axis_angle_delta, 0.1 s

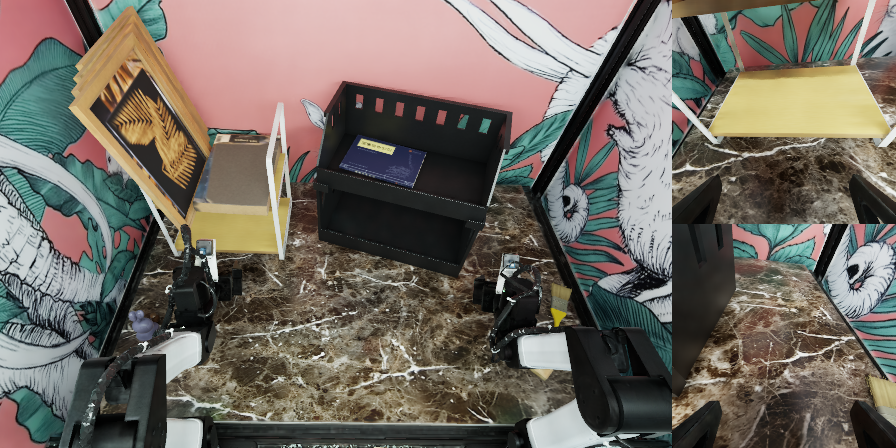R 370 -350 69, 86 -30 -42, -23 -95 20, 92. L 376 337 116, 92 9 -37, 6 -99 -11, 92. Camera -120 52 880, 63 0 -77, 1 -100 0

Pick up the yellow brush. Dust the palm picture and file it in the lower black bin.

right position: -0.9 -1.6 0.1; rotation: 0.87 0.15 -0.48 3.0
left position: -1.5 0.8 3.1; rotation: -0.80 -0.59 -0.10 4.4
